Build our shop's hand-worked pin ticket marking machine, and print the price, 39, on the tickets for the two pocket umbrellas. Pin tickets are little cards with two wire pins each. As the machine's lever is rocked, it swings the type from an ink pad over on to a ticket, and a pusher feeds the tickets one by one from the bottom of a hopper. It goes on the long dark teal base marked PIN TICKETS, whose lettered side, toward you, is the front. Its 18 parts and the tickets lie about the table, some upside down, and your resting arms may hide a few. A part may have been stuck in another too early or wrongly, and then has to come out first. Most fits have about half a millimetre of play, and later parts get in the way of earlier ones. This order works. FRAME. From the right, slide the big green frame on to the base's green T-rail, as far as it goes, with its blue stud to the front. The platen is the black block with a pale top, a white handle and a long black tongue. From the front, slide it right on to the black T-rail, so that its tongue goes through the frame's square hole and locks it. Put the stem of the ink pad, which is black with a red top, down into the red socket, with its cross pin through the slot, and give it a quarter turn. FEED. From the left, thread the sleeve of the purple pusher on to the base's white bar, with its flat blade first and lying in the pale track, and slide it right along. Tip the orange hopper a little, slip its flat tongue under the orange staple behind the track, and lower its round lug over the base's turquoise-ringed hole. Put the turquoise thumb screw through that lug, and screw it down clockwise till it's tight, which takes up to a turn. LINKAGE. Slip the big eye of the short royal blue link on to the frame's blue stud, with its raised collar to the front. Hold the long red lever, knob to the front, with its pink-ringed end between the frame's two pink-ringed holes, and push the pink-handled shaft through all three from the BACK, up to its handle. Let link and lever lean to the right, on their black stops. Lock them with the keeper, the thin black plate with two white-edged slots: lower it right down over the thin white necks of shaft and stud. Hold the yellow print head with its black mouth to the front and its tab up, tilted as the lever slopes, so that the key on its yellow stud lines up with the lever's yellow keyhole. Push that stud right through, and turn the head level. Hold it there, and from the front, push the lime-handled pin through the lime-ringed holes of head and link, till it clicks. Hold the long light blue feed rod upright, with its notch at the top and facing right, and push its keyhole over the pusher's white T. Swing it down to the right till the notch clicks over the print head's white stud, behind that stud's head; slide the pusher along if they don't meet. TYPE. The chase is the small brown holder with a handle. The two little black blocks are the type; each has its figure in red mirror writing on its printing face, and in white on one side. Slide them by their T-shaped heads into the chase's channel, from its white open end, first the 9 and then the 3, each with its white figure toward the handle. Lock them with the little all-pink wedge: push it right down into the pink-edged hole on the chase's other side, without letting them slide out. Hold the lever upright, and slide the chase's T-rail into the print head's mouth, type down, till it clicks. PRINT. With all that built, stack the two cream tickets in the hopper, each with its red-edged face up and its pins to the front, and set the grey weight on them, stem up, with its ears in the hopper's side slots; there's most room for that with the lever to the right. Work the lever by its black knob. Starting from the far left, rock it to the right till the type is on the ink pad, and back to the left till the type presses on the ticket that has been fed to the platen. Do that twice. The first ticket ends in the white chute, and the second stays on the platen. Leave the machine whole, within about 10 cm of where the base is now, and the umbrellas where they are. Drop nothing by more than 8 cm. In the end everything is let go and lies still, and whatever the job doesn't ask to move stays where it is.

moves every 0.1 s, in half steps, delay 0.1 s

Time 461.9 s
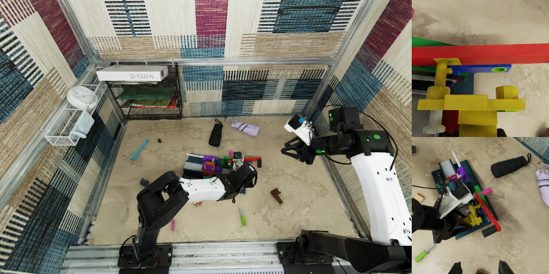C550 R564635347441569543560501580032 L540694354541565564590462481027

hold
hold
hold
hold
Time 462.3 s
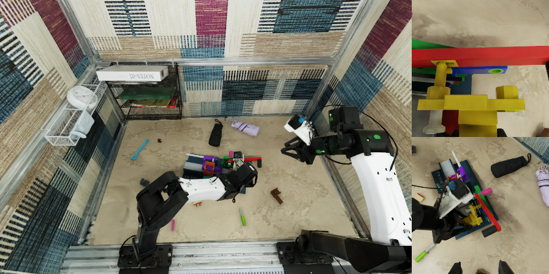C550 R564635347441569543560501580032 L540693354542565564590461480027

L497504497
L497504497
L497506500
L497506503
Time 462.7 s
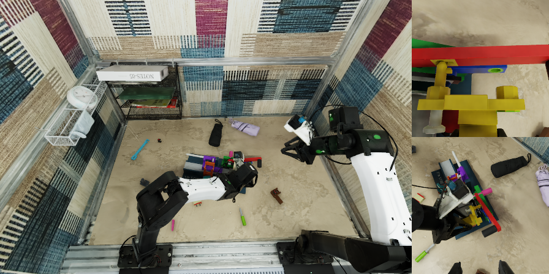C550 R564635347441569543560501580032 L540693354542565563590461480027

L496504508
L496504511
L498504513
L499504514
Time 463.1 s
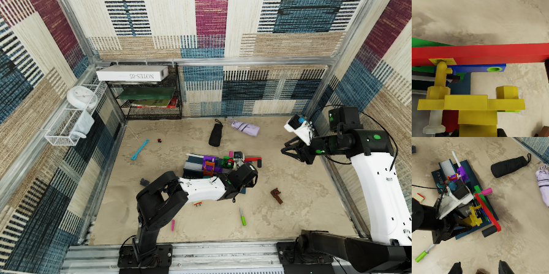C550 R564635347441569543560501580032 L541693354543565563590461480027

L499506514
L499508517
L496510517
L494512518
